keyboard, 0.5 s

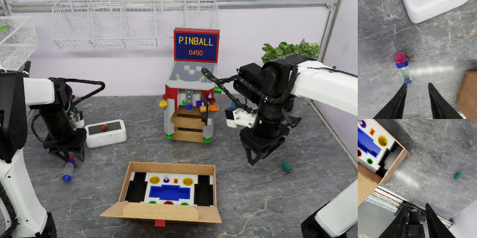R 189 512 552, -6 100 7, 80 0 60, 36. L -304 606 653, 7 99 14, 100 -6 -6, 39. Camera 678, 0 58 81, 100 0 0

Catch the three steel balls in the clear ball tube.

L> a15 f7 w5 k2 q4 j2 z5
